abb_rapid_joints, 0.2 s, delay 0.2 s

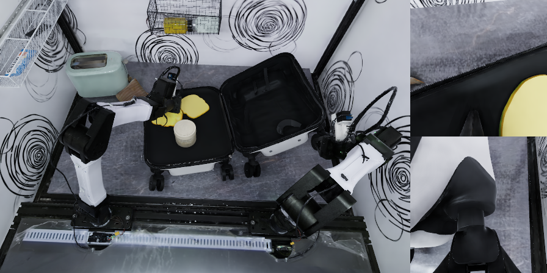R joints -53 70 54 -54 -42 -50, 241 -437 187, 69 20 -70, 14 -98 -15, 43. L joints -28 112 69 -1 -13 -12, 469 99 95, 72 -14 -68, -18 -98 1, 0. Camera -176 -43 894, 51 0 -86, 3 -100 2
T_ROB_R: MoveAbsJ [-52.6,70.5,54.4,-53.9,-42.2,-49.9], vmax, fine, tool0;
T_ROB_R: g_MoveTo 43.3;
T_ROB_L: MoveAbsJ [-28.1,111.9,69.4,-1.1,-12.9,-12.0], vmax, fine, tool0;
T_ROB_L: g_MoveTo 0.0;

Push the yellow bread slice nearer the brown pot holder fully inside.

T_ROB_R: MoveAbsJ [-55.8,72.0,55.2,-52.8,-42.5,-56.0], vmax, fine, tool0;
T_ROB_R: g_MoveTo 36.1;
T_ROB_L: MoveAbsJ [-29.2,114.4,72.0,-0.9,-14.7,-12.5], vmax, fine, tool0;
T_ROB_L: g_MoveTo 0.4;
